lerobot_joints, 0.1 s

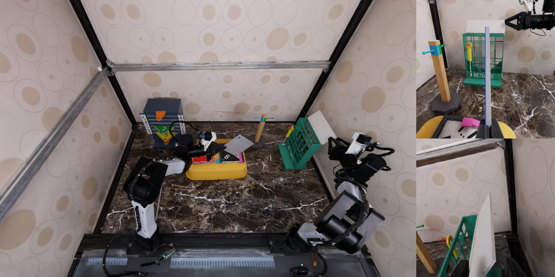R joints -47 79 44 35 -48 9, 355 -511 281, 100 1 -1, 1 -98 -18, 32. L joints -24 109 58 52 56 0, 376 -18 210, 16 -99 0, -99 -16 0, 5. Camera -123 54 879, 64 0 -77, -1 -100 -1
{"right_j1.pos": -47.4, "right_j2.pos": 79.4, "right_j3.pos": 43.7, "right_j4.pos": 34.5, "right_j5.pos": -48.4, "right_j6.pos": 9.4, "right_grip.pos": 33, "left_j1.pos": -24.1, "left_j2.pos": 109.4, "left_j3.pos": 57.7, "left_j4.pos": 51.7, "left_j5.pos": 56.4, "left_j6.pos": 0.4, "left_grip.pos": 5}

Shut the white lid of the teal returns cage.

{"right_j1.pos": -45.9, "right_j2.pos": 80.9, "right_j3.pos": 44.5, "right_j4.pos": 35.9, "right_j5.pos": -45.9, "right_j6.pos": 9.8, "right_grip.pos": 25, "left_j1.pos": -24.1, "left_j2.pos": 109.4, "left_j3.pos": 57.7, "left_j4.pos": 51.7, "left_j5.pos": 56.4, "left_j6.pos": 0.4, "left_grip.pos": 0}
